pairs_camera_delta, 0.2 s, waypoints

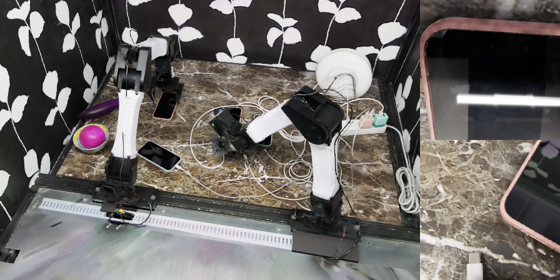R 44 10 1339, -21 3 98, 93 -29 21, 33. L -167 -152 1491, 0 71 70, 99 9 -9, 90. Camera 1025, -1 -68 -74

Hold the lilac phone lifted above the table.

R: position x=+2 y=-18 z=-50 rotation rx=-0.6 ry=+3.6 rz=+3.0 grip=+1 | L: position x=+1 y=-18 z=-68 rotation rx=+3.0 ry=-13.5 rz=-15.2 grip=+1
